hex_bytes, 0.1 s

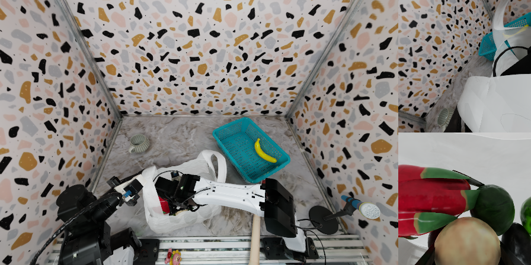R -63 710 209, -13 98 17, 93 6 37, 63. L -176 491 236, 54 16 82, 62 59 -52, 6. Camera 794, 1 77 64, 100 -1 0

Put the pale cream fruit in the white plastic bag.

8058058008008008007E6800800800800800800FFF
